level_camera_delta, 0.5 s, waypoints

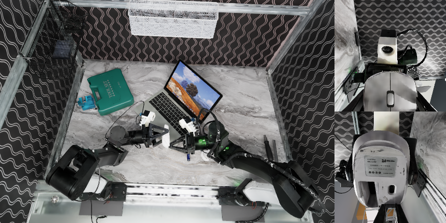R 37 786 270, -99 12 -7, 11 99 6, 13. L 12 778 313, 99 -10 8, -10 -99 1, 57. Camera 989, 2 88 47, 100 -2 0

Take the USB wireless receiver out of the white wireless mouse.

R533497500500500500494 L500500500500501500490
